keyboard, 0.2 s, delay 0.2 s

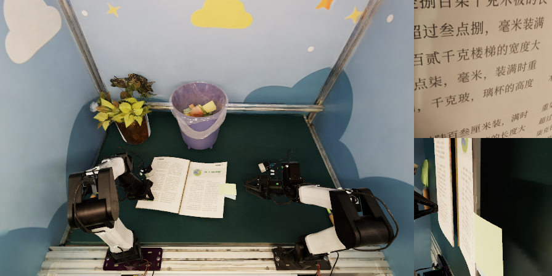R 201 797 404, -89 40 22, 41 91 -1, 43. L -206 843 366, 49 87 -8, 86 -49 -9, 0. Camera 872, 3 77 64, 100 -4 0

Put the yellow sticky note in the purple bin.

-
